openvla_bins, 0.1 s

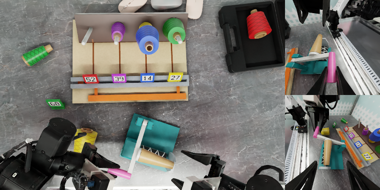R 98 179 519, -82 -28 51, 31 -95 -2, 70. L -76 198 551, 82 31 48, -31 95 -8, 19. Camera 719, 3 -10 -99

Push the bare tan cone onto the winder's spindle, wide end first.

128 128 128 128 128 128 195 127 130 133 136 131 128 36
